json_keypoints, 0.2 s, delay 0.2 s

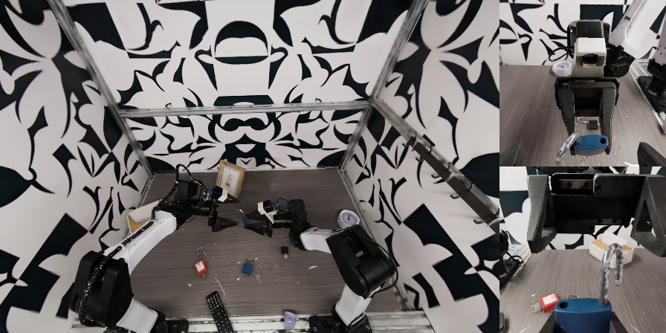R 301 -5 208, 0 100 -1, 100 0 -2, 38. L 314 39 259, -3 -97 -22, -100 3 2, 92. Camera -62 -17 877, 70 0 -72, -2 -100 -2
{"right": {"points": [301.1, -125.0, 209.5, 272.7, -4.9, 208.8, 330.3, -5.1, 207.8]}, "left": {"points": [318.2, 156.1, 286.0, 258.5, 40.7, 260.6, 370.3, 37.5, 258.4]}}

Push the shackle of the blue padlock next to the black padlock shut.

{"right": {"points": [301.0, -124.9, 209.8, 291.5, -4.9, 208.7, 311.5, -5.0, 208.4]}, "left": {"points": [316.9, 144.8, 287.7, 259.6, 28.2, 261.1, 372.4, 27.9, 258.8]}}
